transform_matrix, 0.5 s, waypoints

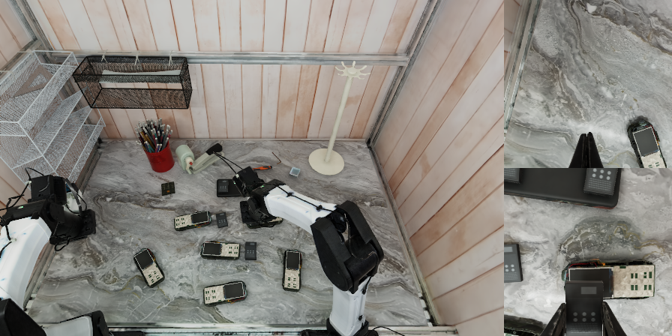R 351 -91 65, 34 6 -94, 15 -99 -1, 34. L 262 384 140, 35 11 -93, 29 -96 0, 0. Camera -120 -73 870, 64 -1 -77, -1 -100 0
right matrix: 0.927 0.154 0.342 0.351 0.140 -0.988 0.065 -0.091 0.348 -0.012 -0.938 0.065; gripper: 0.034
left matrix: 0.888 0.294 0.353 0.262 0.275 -0.956 0.106 0.384 0.369 0.003 -0.930 0.140; gripper: 0.000

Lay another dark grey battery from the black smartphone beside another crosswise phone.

right matrix: 0.917 0.168 0.362 0.165 0.139 -0.985 0.105 -0.104 0.374 -0.045 -0.926 0.063; gripper: 0.029
